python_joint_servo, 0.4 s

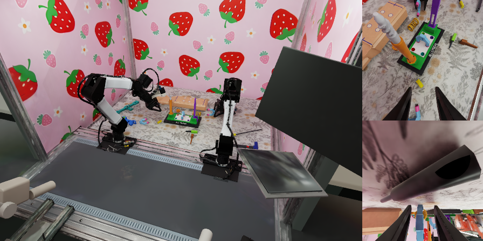R joints 6 142 118 -75 -29 75, 434 -183 19, -18 47 -86, -95 -31 3, 45. L joints -21 64 41 -34 24 32, 231 144 123, 32 -56 -77, -87 -50 0, 45. Camera -871 -350 872, 78 25 -58, 30 -95 0
right.servo_j([0.103, 2.477, 2.063, -1.309, -0.501, 1.316])
right.gripper.move(0.045)
left.servo_j([-0.365, 1.119, 0.711, -0.592, 0.416, 0.564])
left.gripper.move(0.045)

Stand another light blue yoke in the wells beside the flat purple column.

right.servo_j([0.111, 2.464, 2.072, -1.306, -0.506, 1.315])
